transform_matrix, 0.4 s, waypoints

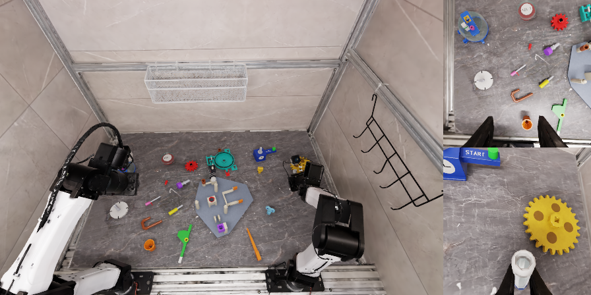R 401 -396 62, 72 -8 -69, 12 -97 23, 17. L 248 258 281, 44 5 -89, 0 -100 -5, 45. Camera -104 -50 896, 64 0 -77, -2 -100 -1
right matrix: 0.682 0.116 0.722 0.401 0.248 -0.966 -0.078 -0.396 0.689 0.232 -0.687 0.062; gripper: 0.017
left matrix: 0.896 -0.005 0.444 0.248 -0.028 -0.999 0.046 0.258 0.443 -0.053 -0.895 0.281; gripper: 0.045

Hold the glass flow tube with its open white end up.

right matrix: 0.477 -0.103 0.873 0.425 0.087 -0.983 -0.163 -0.388 0.875 0.154 -0.460 0.097; gripper: 0.003
